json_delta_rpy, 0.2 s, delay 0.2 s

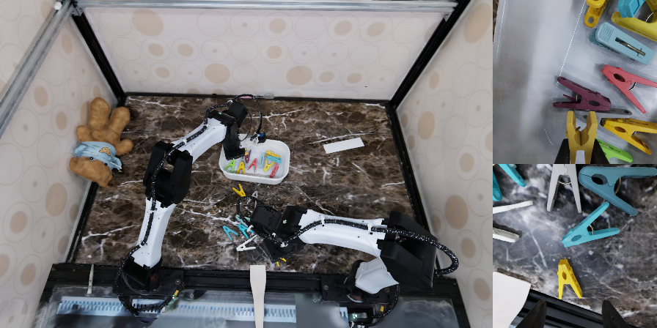R 98 -84 56, 0 0 -100, 44 -90 0, 53. L 446 62 45, 18 -18 -97, -96 -24 -13, 16. Camera -126 17 961, 50 1 -87, 3 -100 0

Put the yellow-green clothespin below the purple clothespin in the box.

{"right": {"grip": 0.58}, "left": {"grip": 0.00}}
